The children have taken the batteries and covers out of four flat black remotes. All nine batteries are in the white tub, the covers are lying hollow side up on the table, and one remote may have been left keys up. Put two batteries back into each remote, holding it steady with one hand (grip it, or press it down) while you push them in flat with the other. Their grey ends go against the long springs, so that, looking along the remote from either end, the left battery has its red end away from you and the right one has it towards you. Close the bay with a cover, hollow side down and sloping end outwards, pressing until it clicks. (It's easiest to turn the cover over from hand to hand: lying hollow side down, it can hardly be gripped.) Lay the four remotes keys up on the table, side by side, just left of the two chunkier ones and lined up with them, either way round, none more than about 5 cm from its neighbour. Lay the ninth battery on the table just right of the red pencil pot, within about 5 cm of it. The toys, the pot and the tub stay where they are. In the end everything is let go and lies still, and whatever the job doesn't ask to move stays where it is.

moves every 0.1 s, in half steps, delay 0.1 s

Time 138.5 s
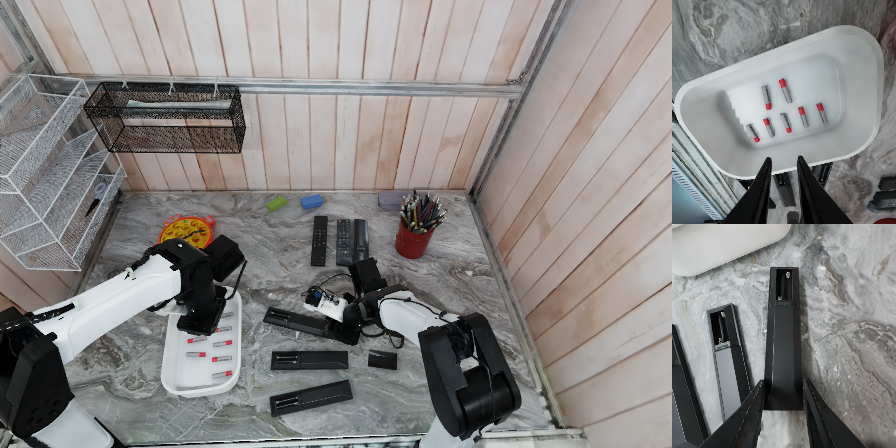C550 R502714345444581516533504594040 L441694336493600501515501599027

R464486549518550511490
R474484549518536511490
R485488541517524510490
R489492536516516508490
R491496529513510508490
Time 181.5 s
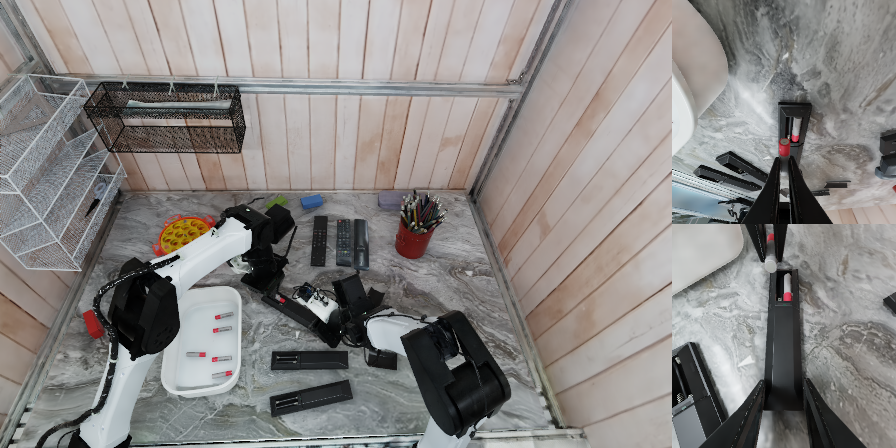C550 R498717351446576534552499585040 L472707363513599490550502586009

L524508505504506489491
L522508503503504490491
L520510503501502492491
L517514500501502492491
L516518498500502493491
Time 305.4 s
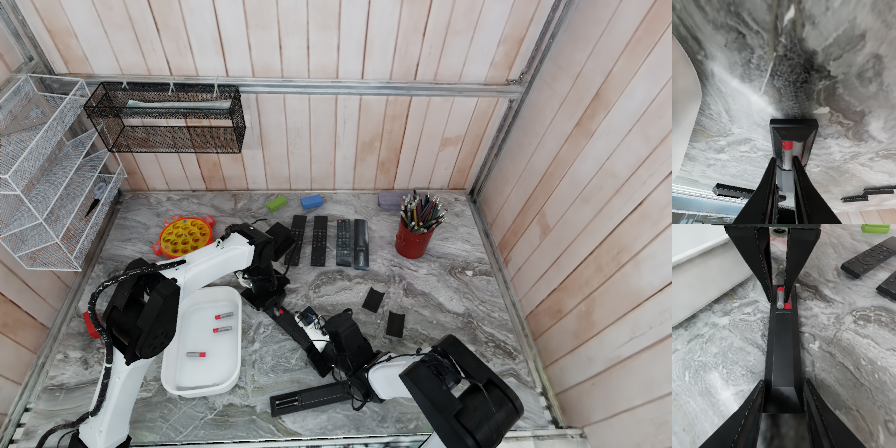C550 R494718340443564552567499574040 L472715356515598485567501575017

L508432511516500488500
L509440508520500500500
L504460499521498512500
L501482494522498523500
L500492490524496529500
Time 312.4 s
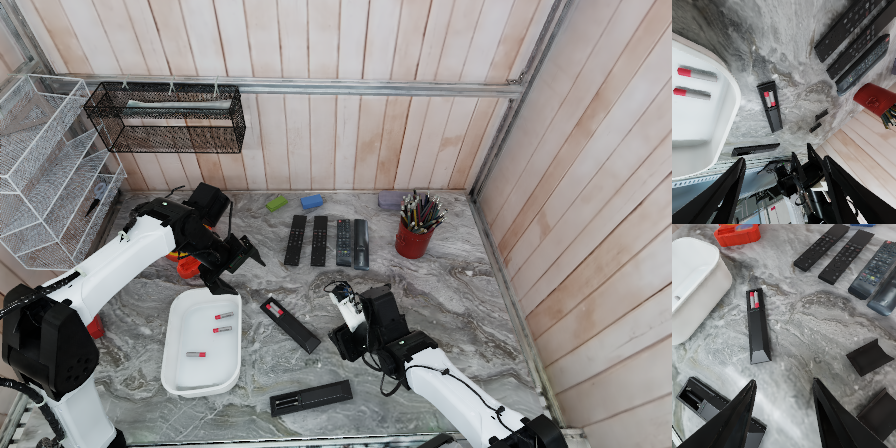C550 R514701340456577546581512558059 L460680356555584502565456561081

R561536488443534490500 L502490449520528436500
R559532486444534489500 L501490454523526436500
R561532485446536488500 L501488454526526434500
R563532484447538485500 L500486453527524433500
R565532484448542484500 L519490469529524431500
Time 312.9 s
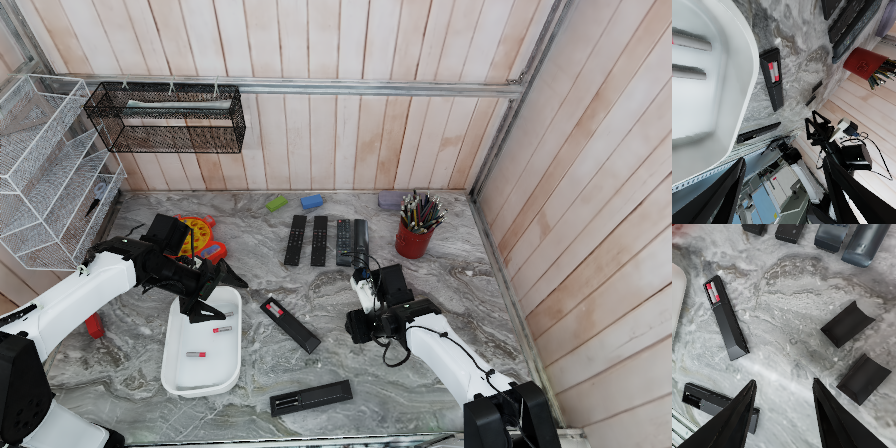C550 R524703344467588534591519537059 L455682344576566500555437555081

R570532483449542481500 L538492484532524432500
R571530482452544478500 L558490515533522431500
R571528482452544478500 L567484537535520432500
R553524474461532481500 L554478540528516447500
R550522473464532482500 L553480538525516449500
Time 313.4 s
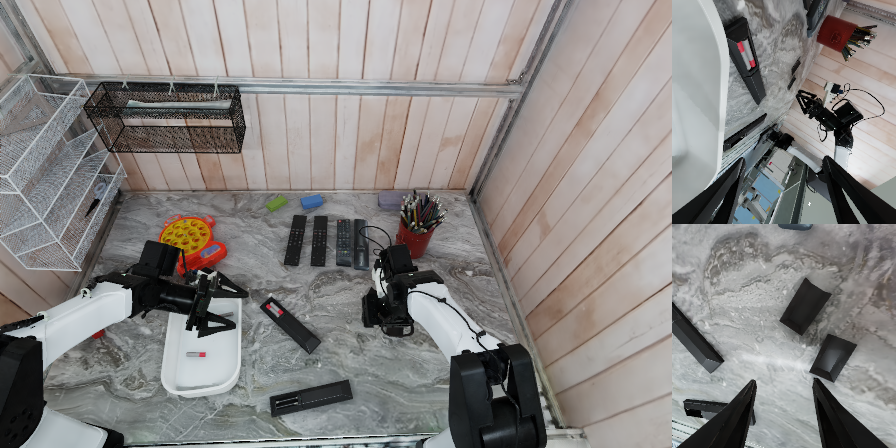C550 R535706348483596520598516507059 L460685344593536502532415543081

R547522470464530482500 L549480529523516453500
R547520476467530482500 L548488524521516455500
R538518474471522484500 L535488514517514465500
R535516470472520486500 L530480510519514469500
R532514469475518486500 L526476508520514470500
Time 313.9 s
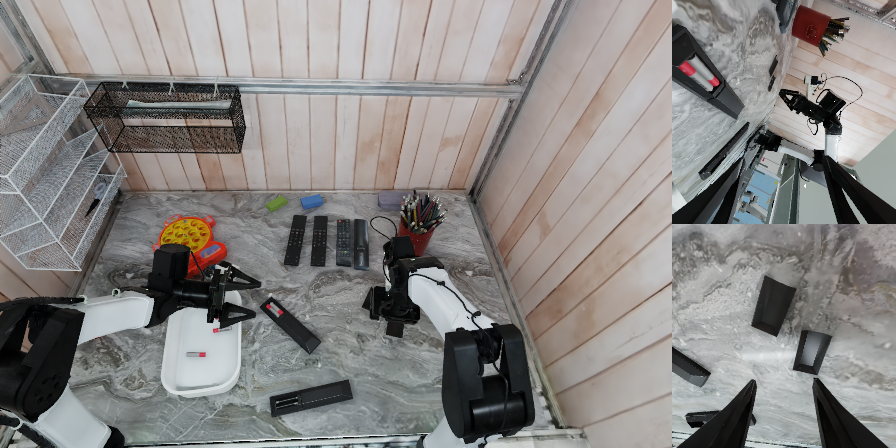C550 R540707349490599513599511494059 L466686349598520503517409538081

R531516472475518486500 L525486504517514473500
R531516472475518486500 L523494498515514477500
R530516473476516488500 L521492495516512478500
R530514473476516488500 L521490495519512479500
R529514471476516488500 L520494493517512480500
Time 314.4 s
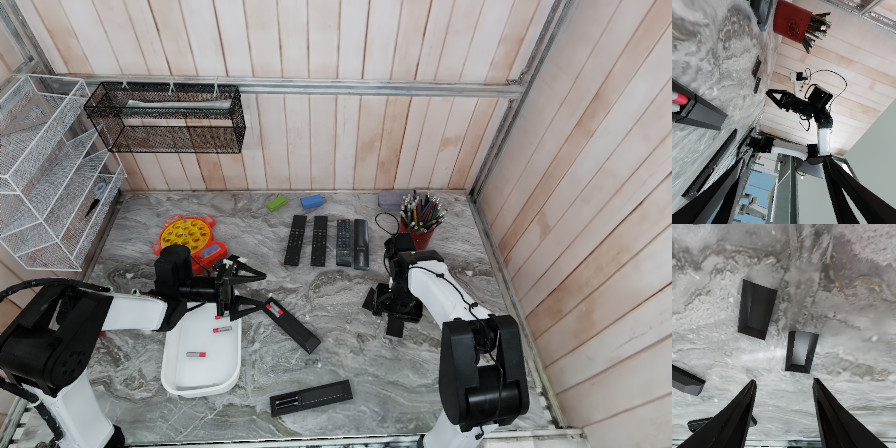C550 R543707350495599509599506485059 L470685353600508503506406533081

R525512469477512489500 L513496488514512485500
R521512467478508491500 L508494484514512489500
R517512465481506491500 L504490482514510492500
R513510468482506493500 L504496482514510495500
R513512468482504493500 L505502484512510496500
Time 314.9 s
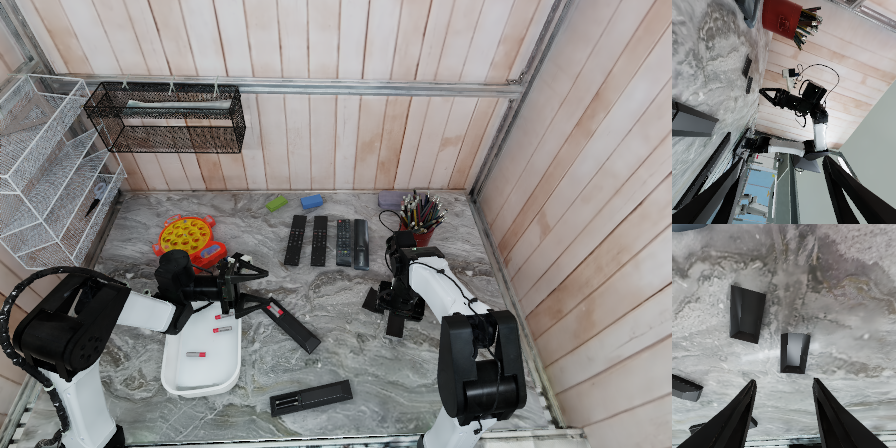C550 R545708350498600507598504481059 L471683354600501502501405531081

R512512466482504493500 L504506482510510497500
R510510470484502495500 L504506485508508497500
R508506477488502497500 L503504490506506498500
R507504485493502498500 L501502494506502498500
R502500493
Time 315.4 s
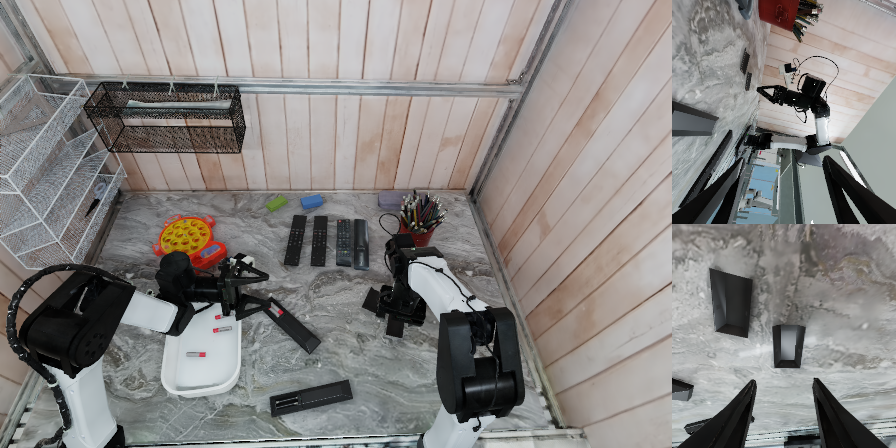C550 R547709347500600500598500479059 L472684353600500498500404527081

hold
hold
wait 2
R501516502
R504530502
R505540504
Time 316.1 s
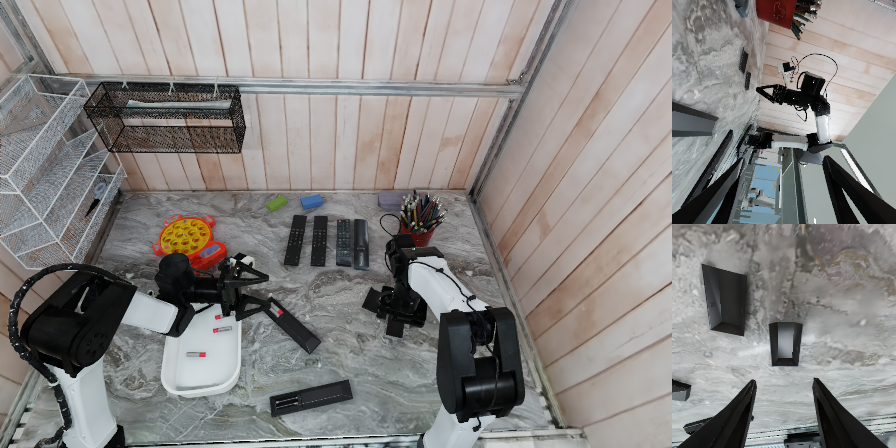C550 R547709346501600500598499478059 L472684352600499498500403526081

R506536501
R502532503
R501528504
R501530502
R500530500
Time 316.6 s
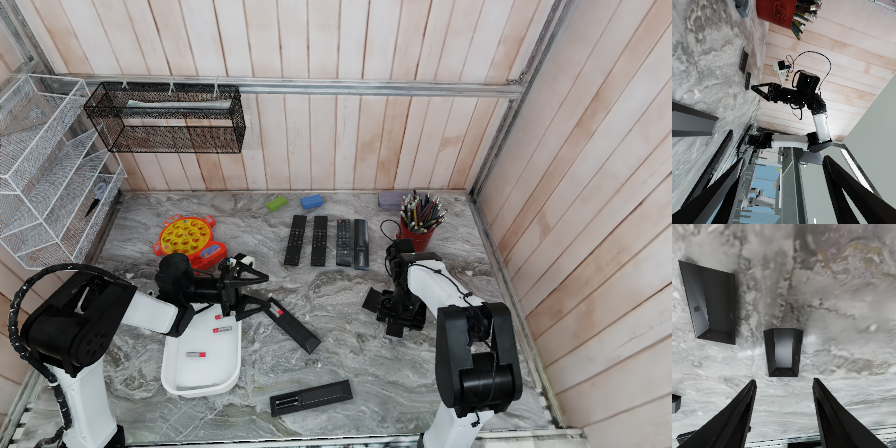C550 R547714346501600500597499478059 L472684352600499498500403526081

R500526500
R501524502
R500526500
R502524499
R500520497
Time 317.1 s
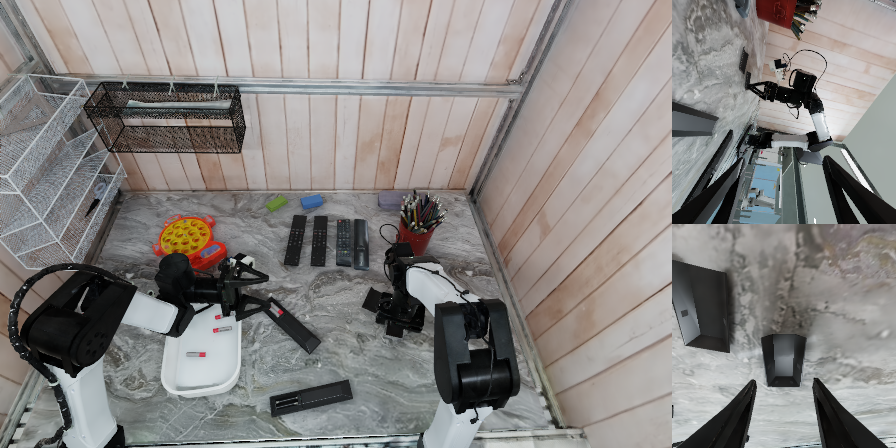C550 R547717347501600500597499478059 L472684352600499498500403526081

R502514499
R502510499
R502510496
R502510496
R502510496
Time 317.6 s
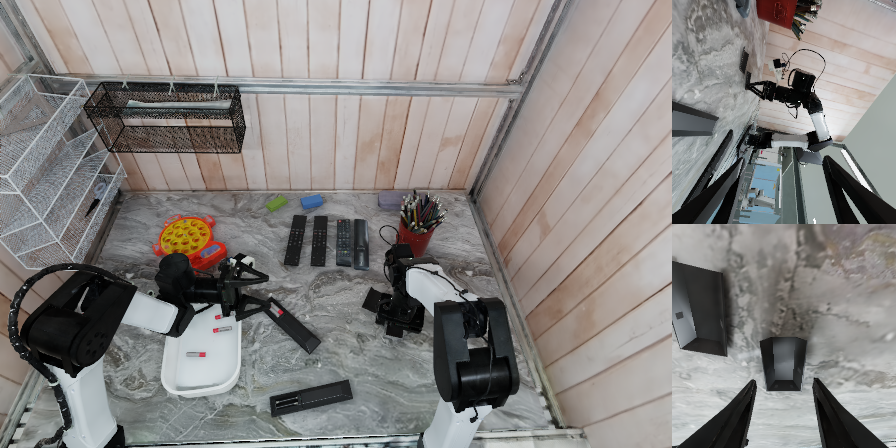C550 R547718347501600500597499478059 L472684352600500498500404526081

R500506497
hold
hold
hold
hold
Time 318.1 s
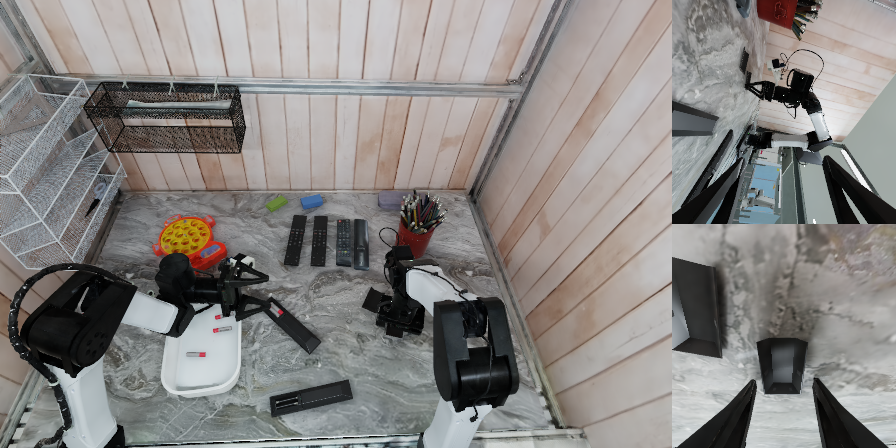C550 R548719346501600500598499478059 L472684352600500498500404527081

hold
R500500500498498501475
R500500500498498501475
R500500500498500501486
R498500501500500500494
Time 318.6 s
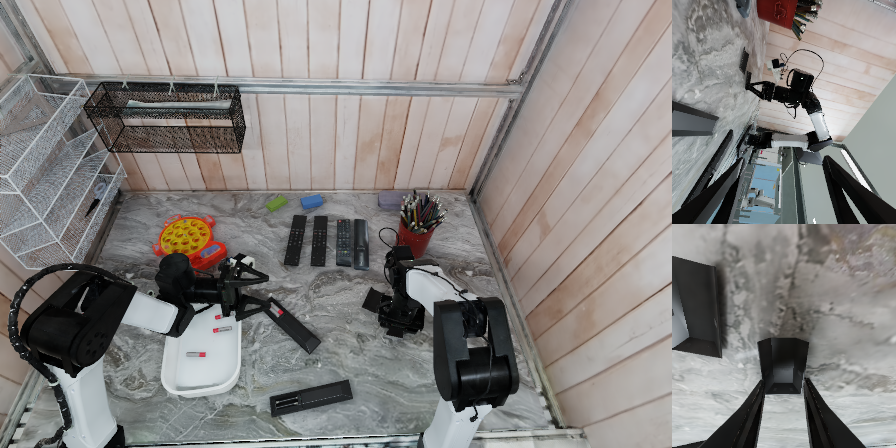C550 R548719346501600500598499479040 L472684352600500498500404526081

R500500503500500500494
R500500503500500500494
R498478501500500500504
R500456503
R500442503
R498436501
R487436499508492507500
R476434498515482514500
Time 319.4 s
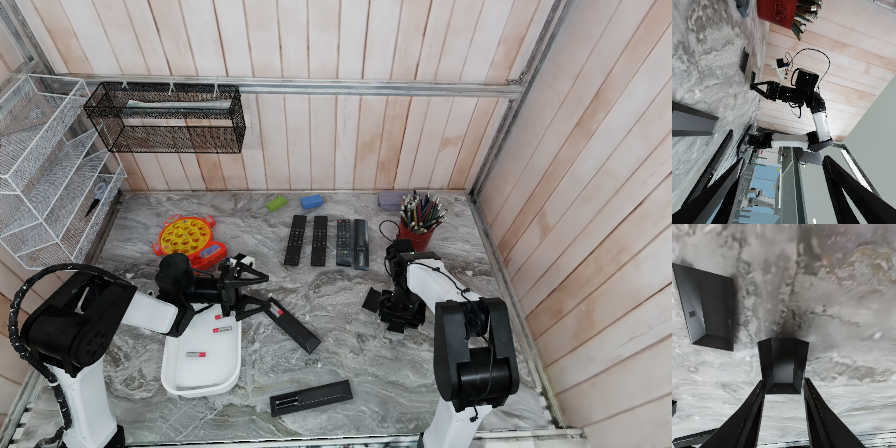C550 R548714347501600499598499480040 L472684352600500498500404526081

R465440503525472521500
R459450508531466525500
R455464506533462525500
R453474510535458527500
R450472517539456526500
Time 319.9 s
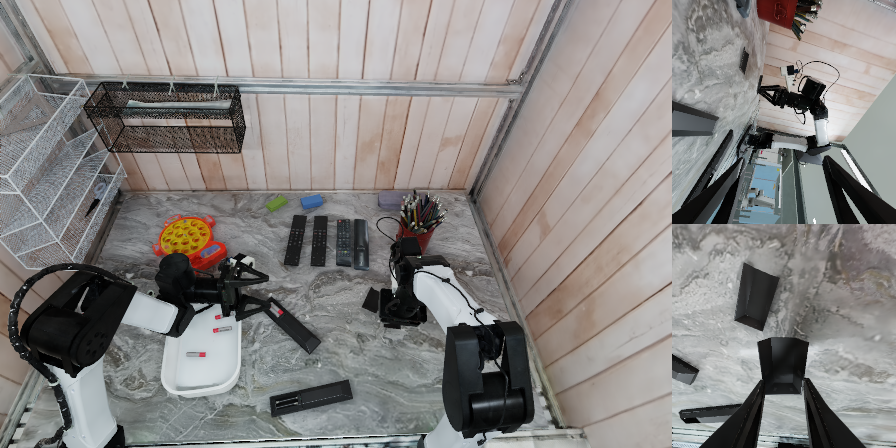C550 R543708347490599509599511495040 L472684352600500498500404526081

R448468524542456526500
R447464526546456526500
R446464528546456526500
R445462526548456524500
R445462526549456523500
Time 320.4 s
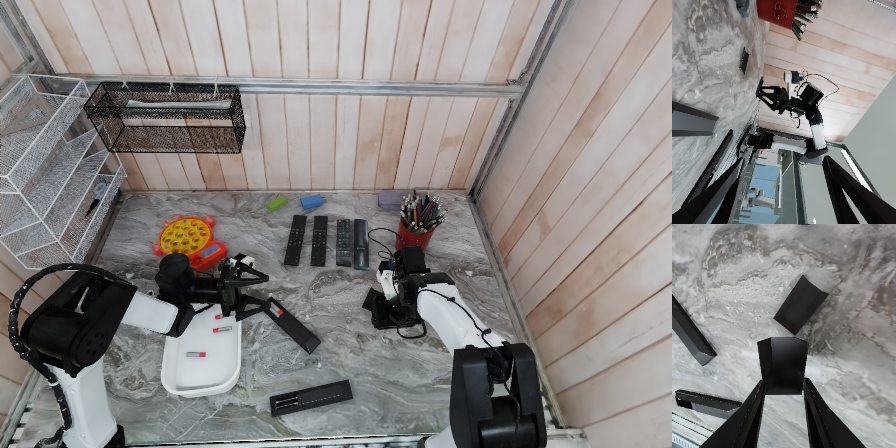C550 R536707347473594522595522522040 L472684352600500498500404526081

R445460526551456522500
R445456526553456521500
R444454529554456522500
R444452529555456521500
R443450527555456521500
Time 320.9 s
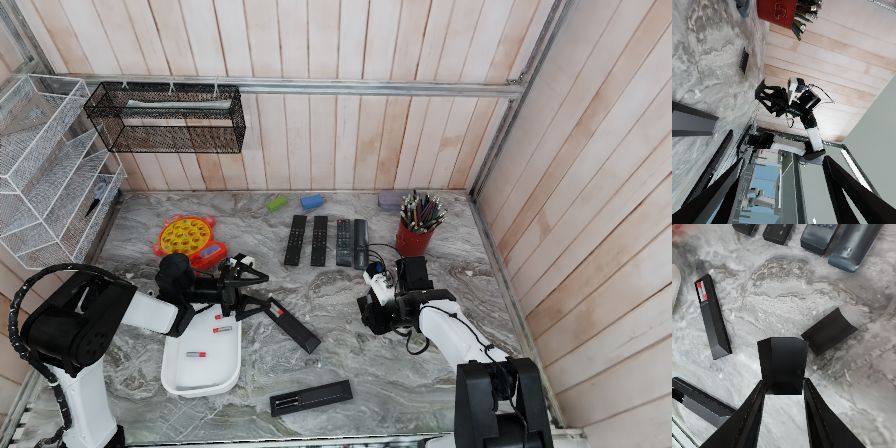C550 R530706349458584533585523548040 L472684352600500498500404526081

R442448525557456520500
R442446525559456519500
R439446522559454519500
R438444521560454518500
R438444521560454518500
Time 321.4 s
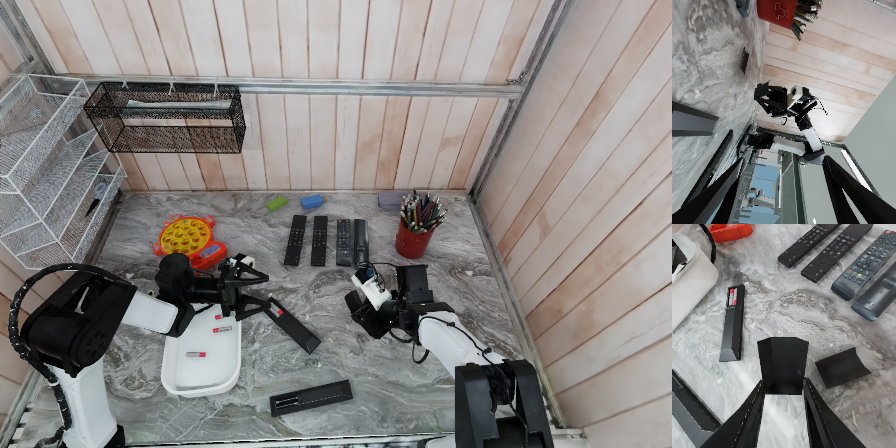C550 R523704352443572541570515570040 L472684352600500498500404526081

R439446518562456517500
R439448515561456515500
R439452512558456515500
R441454511558456515500
R443452510561458515500
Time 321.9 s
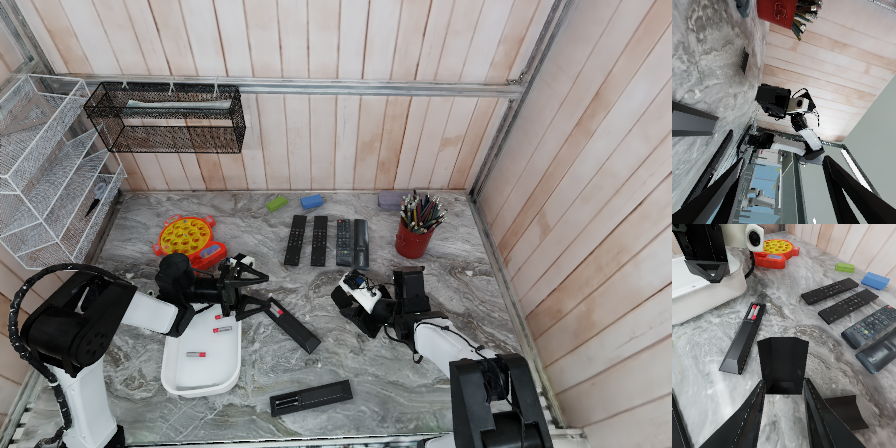C550 R514700354429555544549494587040 L472684352600500498500404526081

R443452507561458515500
R442450505562458514500
R443448507562460514500
R445448503562460514500
R446450500562460514500
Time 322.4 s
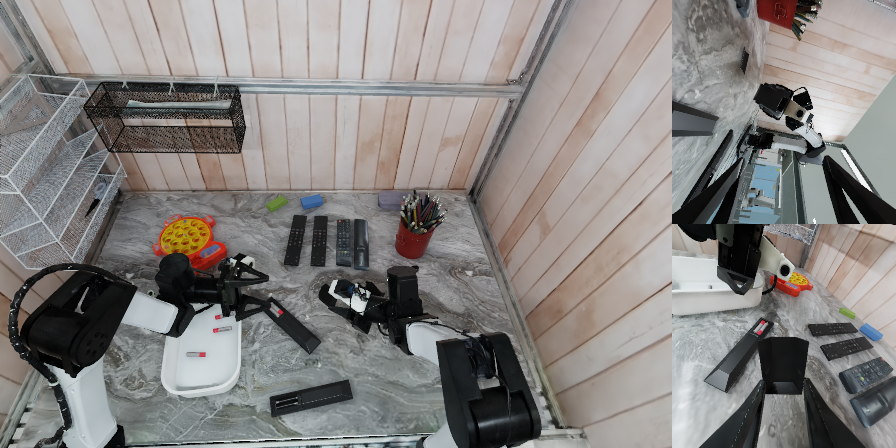C550 R506698357418540541531471590040 L472684352600500498500404526081

R447450499564460513500
R446450498564462513500
R449448498564462513500
R447444499564464513500
R448442501567464513500
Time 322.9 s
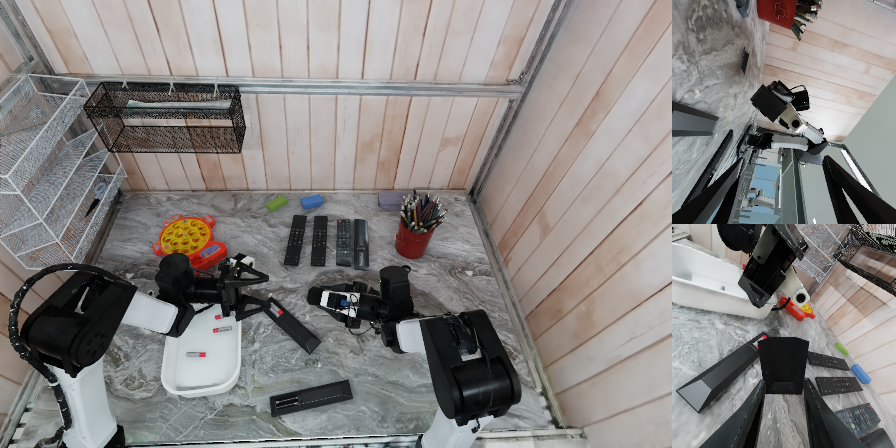C550 R499697357410526534516448584040 L472684352600500498500404526081

R448438504568464512500
R450440502568464512500
R450442500567466513500
R452446496567466513500
R454450494566466511500
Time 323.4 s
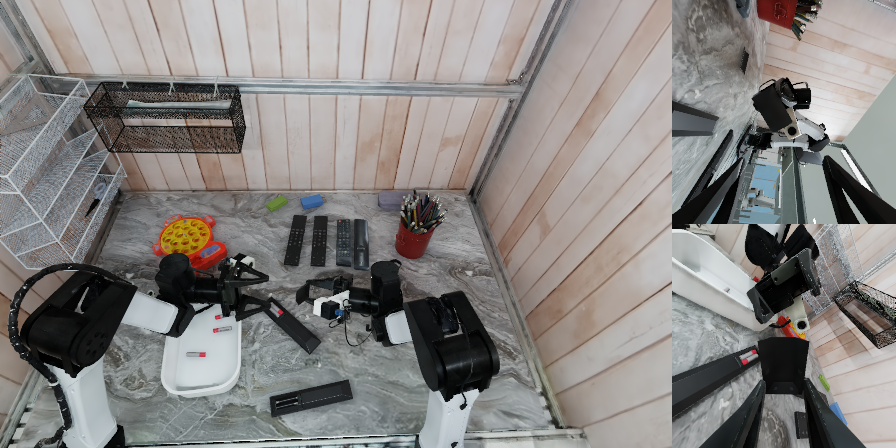C550 R492694359404515524506426567040 L472684352600500498500404526081

R456450495563470511500
R461452494558472512500
R466458491550476510500
R474466489536482508500
R477466489533484508500
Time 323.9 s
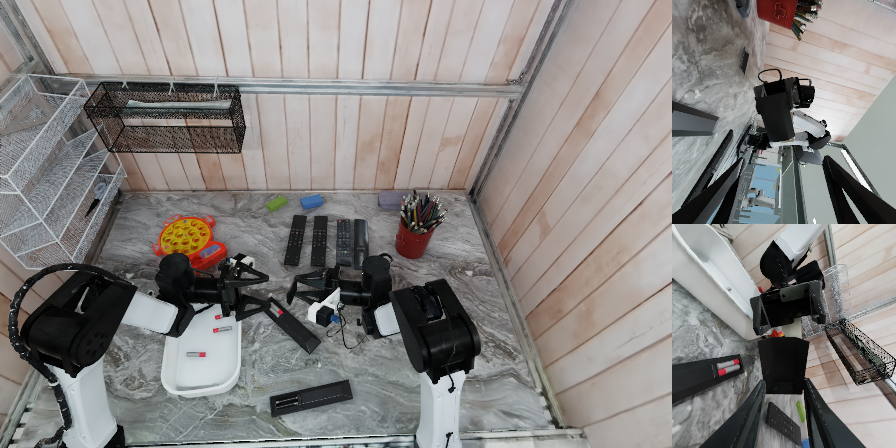C550 R486690360401506513501411545040 L472684352600500498500404526081

R476468491533484508500
R474470495535482507500
R472472493535482507500
R478474491528486507500
R484476489521490505500
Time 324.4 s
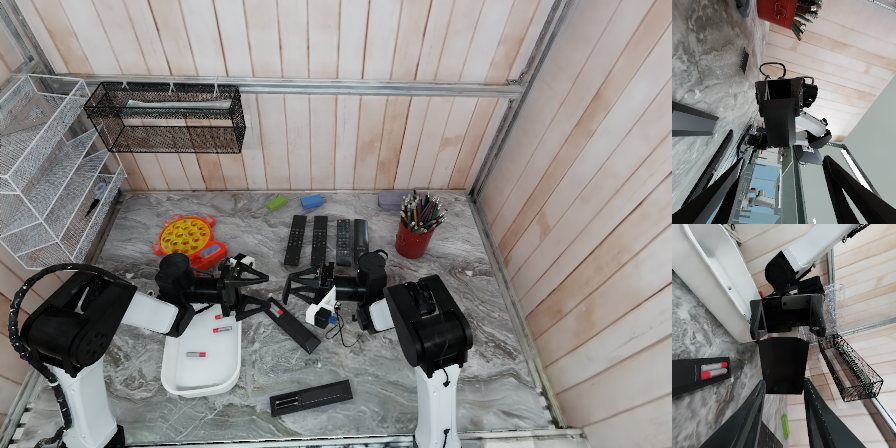C550 R482688360400502506500405530040 L472684352600500498500404526081

R490478490514492505500
R491478492512494503500
R491478492511494504500
R491478494510496503500
R491480494508496504500
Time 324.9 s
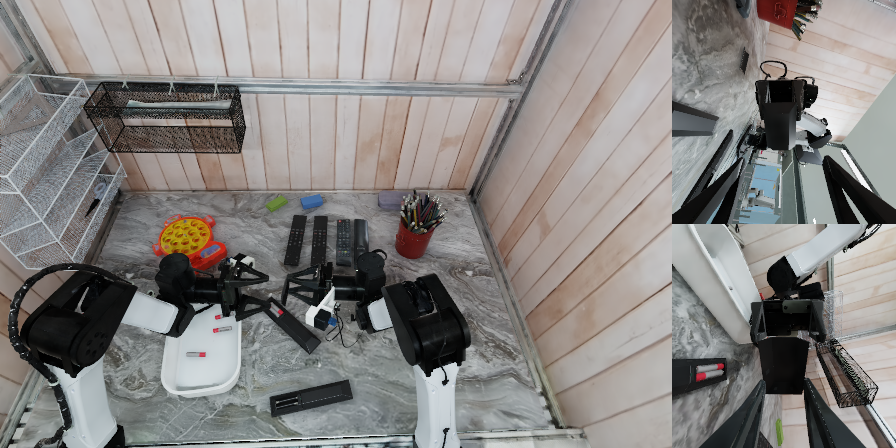C550 R482688360400501504500404527040 L472684352600500498500404526081

R495484496505498504500
R499488498
R500492500
hold
hold
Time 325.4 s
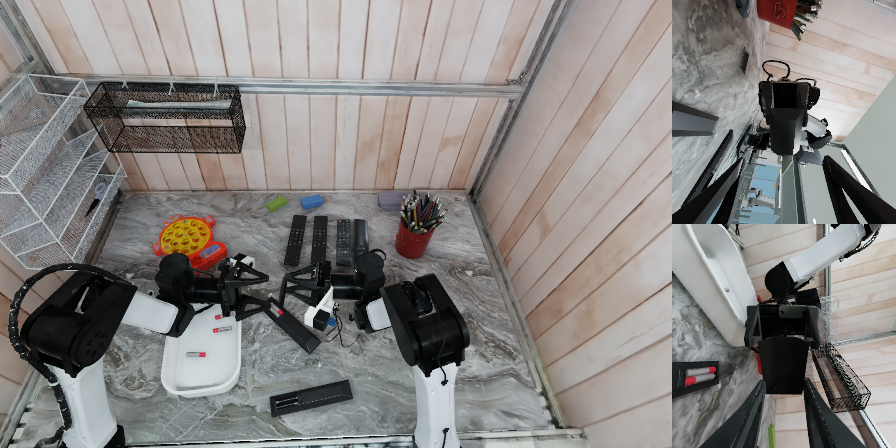C550 R481686359400499503501403523040 L472684352600500498500404526081

hold
hold
L516498501
L530496503
L536496506
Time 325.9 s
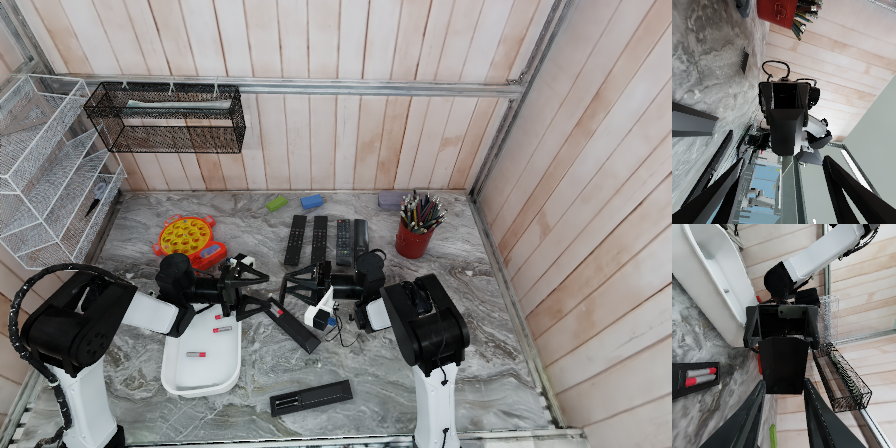C550 R481686359400499503502403524040 L473684351600500497500404527081

L533494511
L526492515
L521492515
L521494512
L520494510
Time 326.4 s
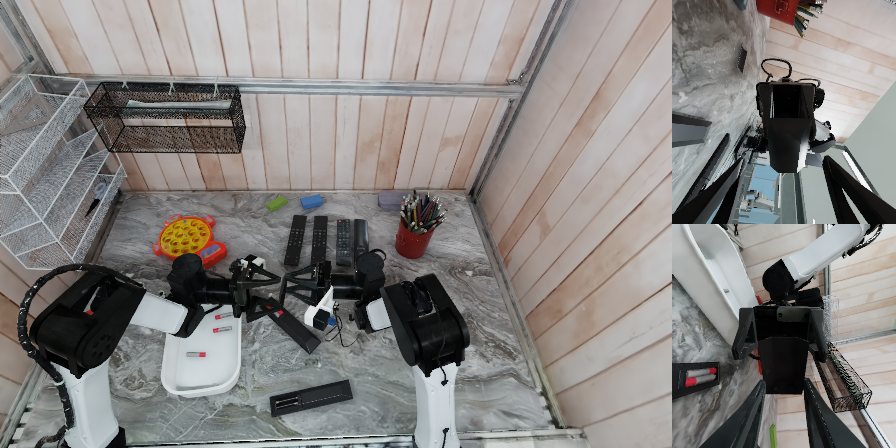C550 R481686359400499503502403524040 L479684352600500497501404527081

L517494510
L517492510
L516490511
L512490509
L507492510
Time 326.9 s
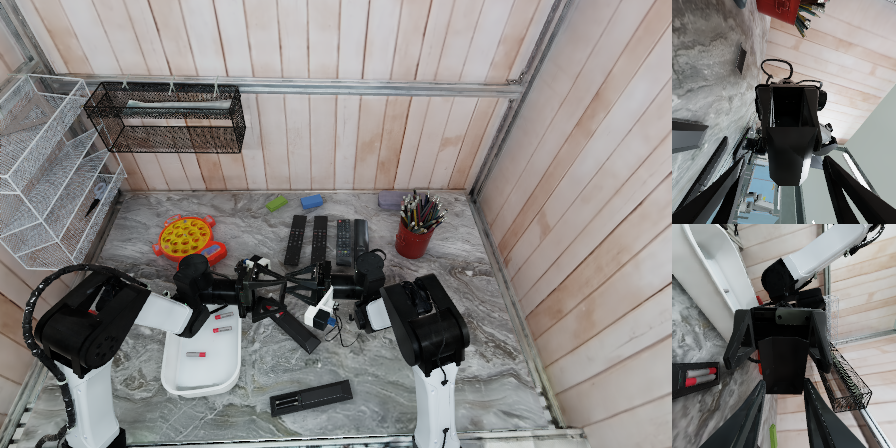C550 R481686359400499503502403524040 L481685352600500497501404527081

L504492509502500499460
L504492509502500499460
L503492508502500499470
L502496506500500500491
L501498504500500500494
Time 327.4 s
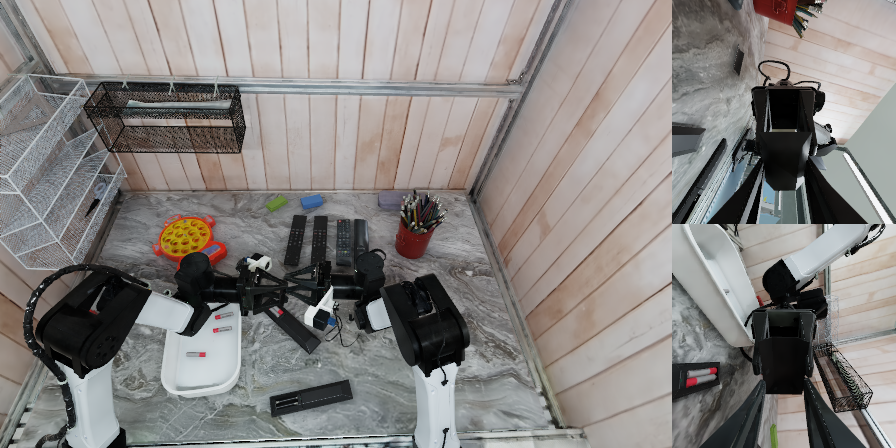C550 R481686359400499503501403525040 L482684352600500497501404527040

L501498502500500500494
L501498502500500500494
L501498502500500500505
hold
hold
hold
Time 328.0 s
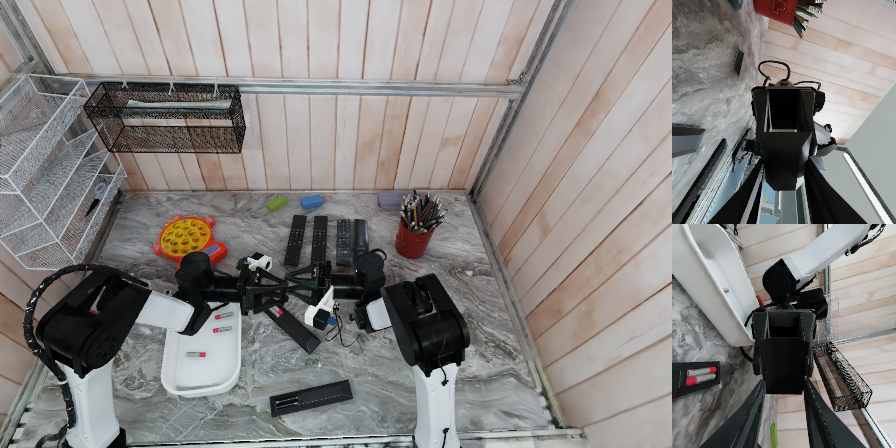C550 R481686359400499503502403525040 L482684353600500497501404527039

hold
R499500498502498499536
R499500498502498499536
R500500500502500499522
hold
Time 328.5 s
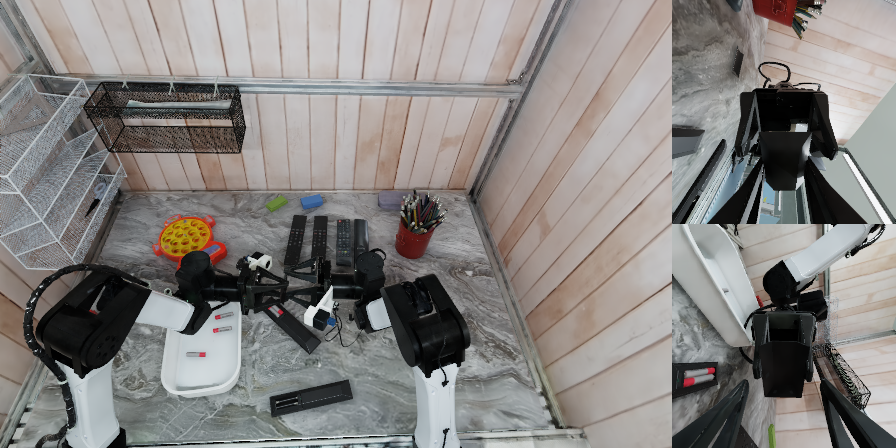C550 R481685359400499503502403523075 L482684353600500498501404527039

R501506502
R501506502
R511504502 L490500497
R520504503 L480502497
R533502501 L467502499
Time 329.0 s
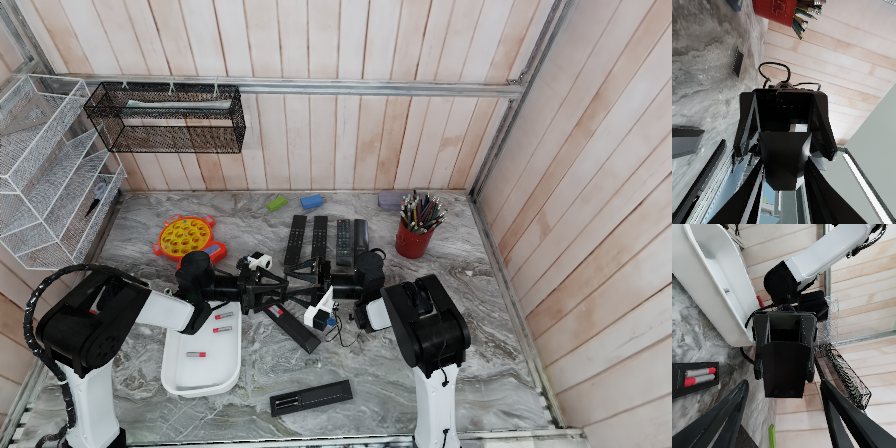C550 R481685359400500502501403523075 L482684353600500498501404527039

R544502500 L455502496
R549504496 L448502496
R547506493 L448496494
R538514484486502495491 L457502492498504511500
R535520480477506492491 L464508492497504522500
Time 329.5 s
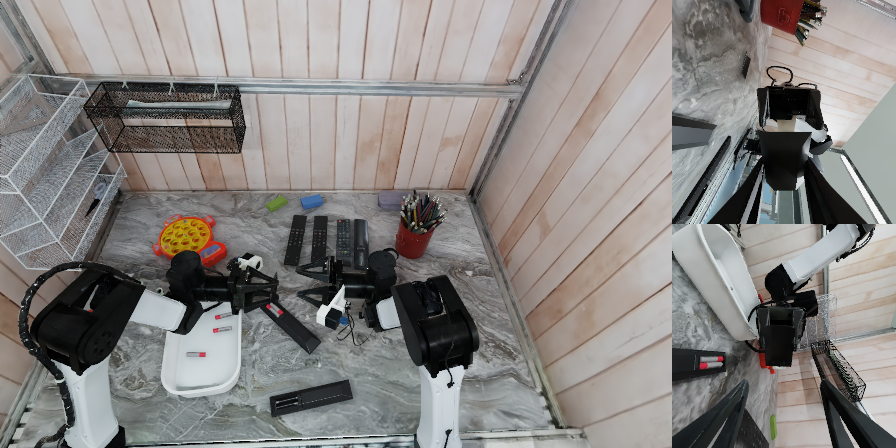C550 R488686359400500504501403524073 L476686354600501499501404530039

R525526477463512487494 L474512492492502536500
R517532480457518485500 L484514495489502543500
R510542483448522484500 L489528496484498549500
R509548486445526483500 L487544489478494554500
R508552487444528484500 L487552482474492556500
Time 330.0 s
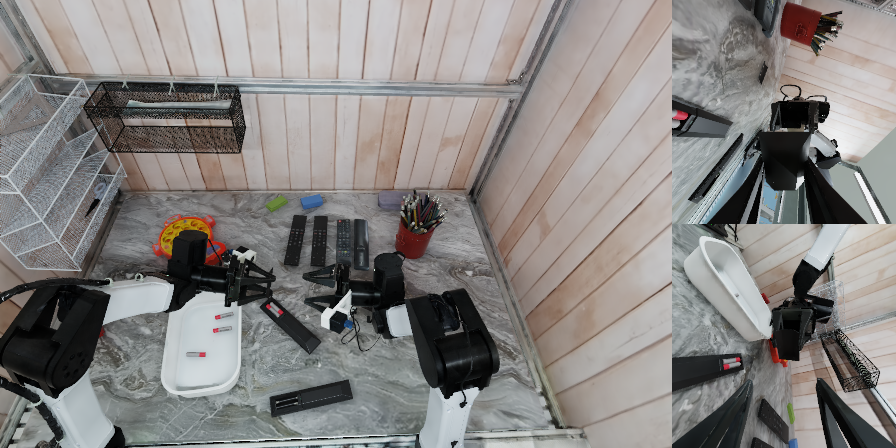C550 R492687355401509512497410543066 L473687358597525501523409534039

R504550485442530485500 L489544478477492557500
R502548486441532487500 L491534482480492557500
R503546488442534488500 L491526487483490555500
R504544489443536490500 L490526490483488555500
R504544489443536490500 L487530489483486555500
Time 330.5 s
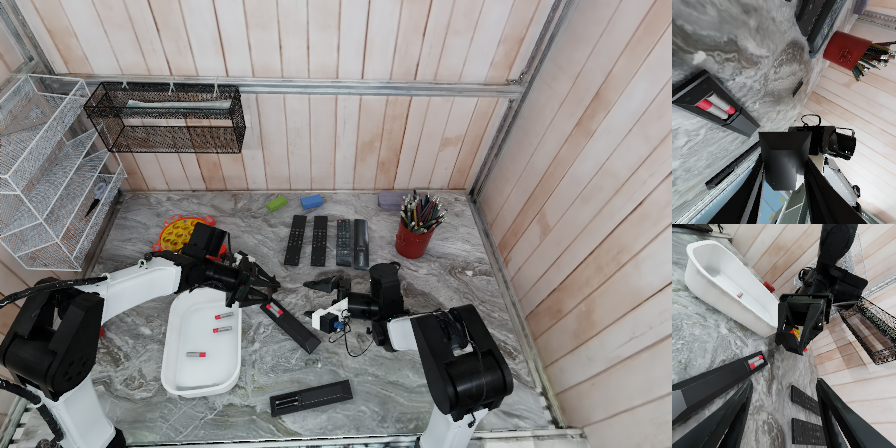C550 R492692352405520522500424565066 L474693357585553501547424545039

R506544488444538492500 L486532491482484556500
R506542488445540493500 L485538493480482557500
R508544487446540495500 L482544493478480558500
R507544490448542496500 L480546493478478558500
R508542491449544498500 L477544489481476559500
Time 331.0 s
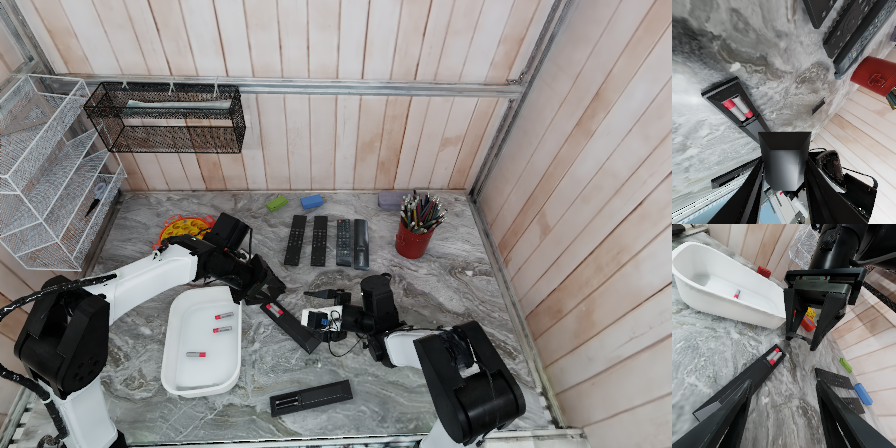C550 R491697349411532533511445583066 L476696358564577503564444553040

R508540491450546500500 L476540491483474557500
R510538490453546500500 L476538491484472559500
R510536490454548502500 L474538492484472559500
R511536492454550502500 L471538491487472559500
R511536492455552503500 L467538489487470559500
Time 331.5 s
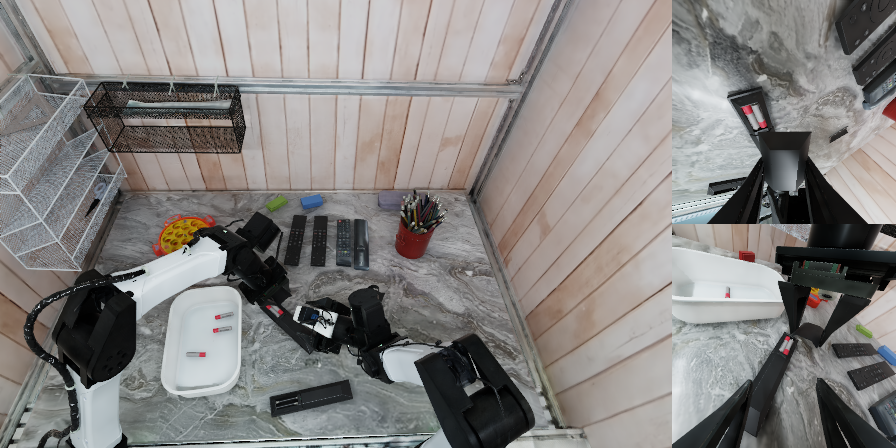C550 R491703345422545543533470590066 L478702360534594505571471564040

R514534495461550504500 L463538487489472556500
R515532497466546505500 L462538486490476547500
R516528498472540503500 L461534484490480540500
R513520501480532503500 L464526484491484532500
R513516501484528505500 L471522487492488523500
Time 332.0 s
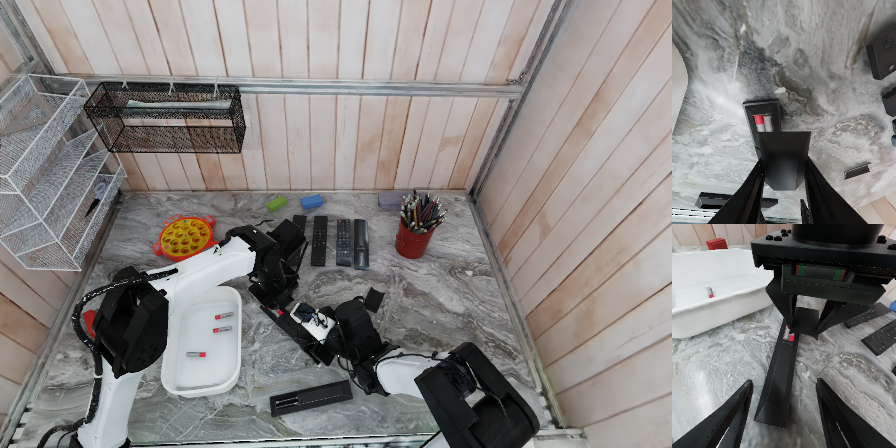C550 R491707343432553551553487584066 L477709360511599506568488572040

R510516497484528505500 L472520486493492518500
R509518496484528505500 L477522485494494512500
R508518494482530506500 L478524487493496510500
R509514498488524504500 L479524485493498510500
R511510502492518503500 L478522484493498510500
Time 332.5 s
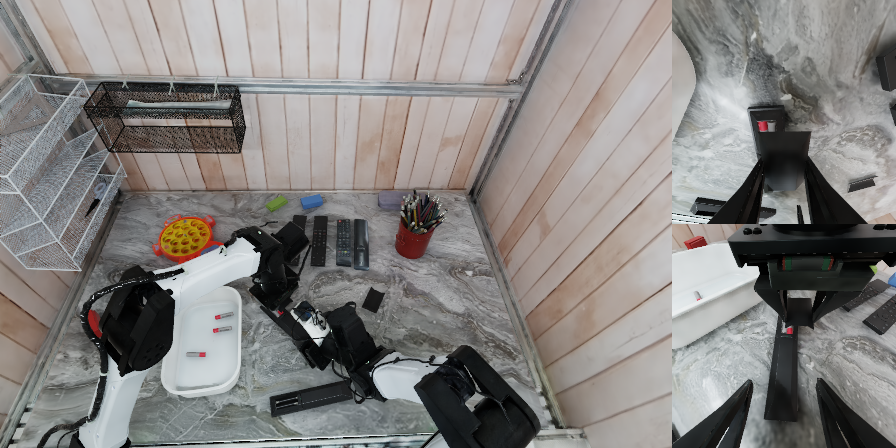C550 R491709341438557554563495577066 L477710360508600506567490574040

R510508503495512504500 L480522483493498510500
R507506502498508504500 L479520481493498510500
R506504501500506503500 L480520483493498510500
R506504501 L480518483492498509500
R502500503 L481514484492498509500
